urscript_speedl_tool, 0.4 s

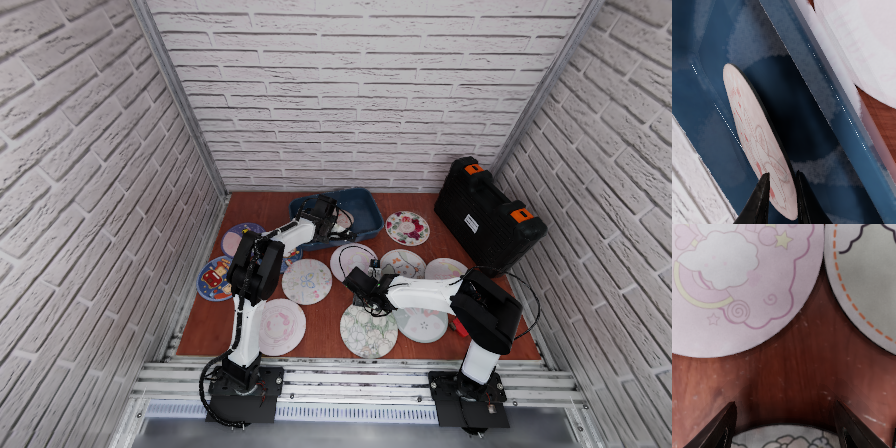R 121 865 382, 3 90 44, 99 2 -11, 69. L -22 810 629, 18 79 59, -32 61 -73, 20. Camera 886, 1 78 63, 100 -1 0

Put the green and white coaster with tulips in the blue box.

speedl(in_tool([-0.012, 0.004, 0.020, -0.02, -0.01, -0.01]), a=5) # right
rq_move(70) # right
speedl(in_tool([0.000, -0.058, -0.106, 0.26, -0.01, 0.00]), a=5) # left
rq_move(184) # left
